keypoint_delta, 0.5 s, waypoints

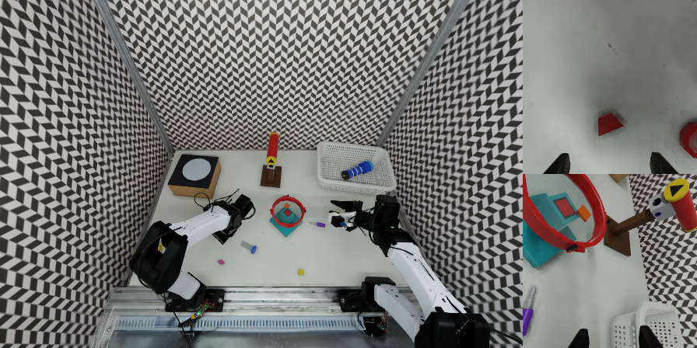R 269 709 397, -64 42 64, 9 -79 61, 38. L -155 834 360, -29 93 23, 62 0 79, 60. Camera 881, 0 79 62, 100 0 0

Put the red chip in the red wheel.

R500500500500504497501497503 L490534509499499505498500494
